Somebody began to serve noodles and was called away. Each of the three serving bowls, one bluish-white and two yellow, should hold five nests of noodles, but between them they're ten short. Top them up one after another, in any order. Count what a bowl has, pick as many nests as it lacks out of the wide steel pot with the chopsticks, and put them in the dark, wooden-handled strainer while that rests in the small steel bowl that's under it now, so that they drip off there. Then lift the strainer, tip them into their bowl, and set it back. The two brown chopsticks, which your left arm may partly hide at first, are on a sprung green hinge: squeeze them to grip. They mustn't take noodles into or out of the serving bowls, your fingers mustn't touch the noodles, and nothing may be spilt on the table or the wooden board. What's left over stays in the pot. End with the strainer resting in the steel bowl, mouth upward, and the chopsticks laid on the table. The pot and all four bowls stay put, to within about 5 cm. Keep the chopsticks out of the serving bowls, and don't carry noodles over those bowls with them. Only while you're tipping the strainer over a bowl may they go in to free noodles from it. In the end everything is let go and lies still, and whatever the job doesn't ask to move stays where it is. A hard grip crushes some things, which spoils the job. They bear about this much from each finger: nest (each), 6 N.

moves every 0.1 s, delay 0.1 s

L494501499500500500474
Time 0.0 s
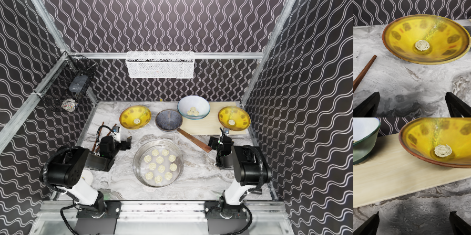C551 R567712377516549586597507478094 L417706379511542590599500488094

L489501499500500501474
L476503497499501502486
L465503497499502503500
L473502497500504502500
L476503496499506503500
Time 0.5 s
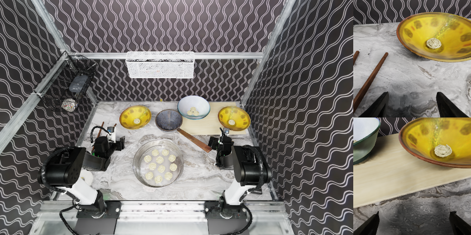C551 R567712377516549586597507478094 L407707379507543590600501492069

L476504495499508503500
L468506494498508503500
L477505496499506502500
L480504498499508503500
L478502500500508503500
